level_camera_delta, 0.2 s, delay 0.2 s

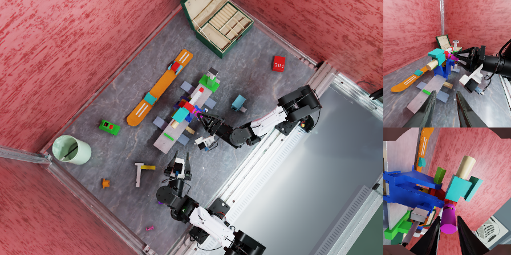R 42 1146 289, -80 0 60, -25 -91 -34, 28. L -32 1135 128, 18 14 97, 98 0 -18, 34. Camera 1323, 0 98 20, 100 0 0

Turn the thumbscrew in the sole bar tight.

R500500500500500500487 L500500500500500500501
